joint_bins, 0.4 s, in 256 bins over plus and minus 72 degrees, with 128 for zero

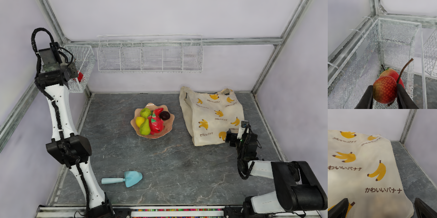R joints 1 84 19 44 15 -1, 371 -341 97, 91 -24 -35, -21 -97 12, 96. L joints 20 122 147 -52 0 3, 542 499 388, 84 30 -46, 32 -95 -5, 33. Camera -112 57 891, 63 0 -78, -1 -100 -1

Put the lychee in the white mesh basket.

128 128 128 128 128 128 254 128 127 127 129 128 128 1
